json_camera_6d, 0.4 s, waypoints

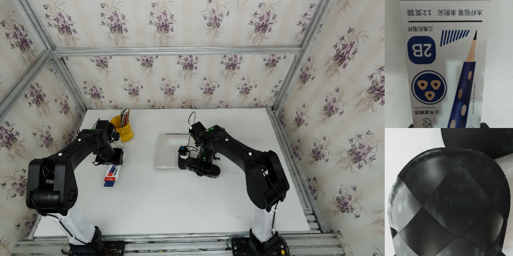R 43 176 885, -11 62 78, 35 -71 62, 63. L -353 160 923, 0 53 85, 100 4 -3, 46. Camera 876, 1 -64 -77
{"right": {"position": [0.043, 0.176, 0.885], "rotation": [-0.932, -0.337, 0.138, 0.347, -0.707, 0.617], "gripper": 0.063}, "left": {"position": [-0.353, 0.160, 0.923], "rotation": [0.045, -0.846, 0.531, 0.999, 0.036, -0.027], "gripper": 0.046}}

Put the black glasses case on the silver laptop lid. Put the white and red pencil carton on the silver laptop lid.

{"right": {"position": [0.050, 0.122, 0.919], "rotation": [-0.605, -0.668, 0.433, 0.794, -0.460, 0.398], "gripper": 0.050}, "left": {"position": [-0.244, 0.113, 0.949], "rotation": [0.017, -0.856, 0.517, 1.000, 0.021, 0.003], "gripper": 0.035}}
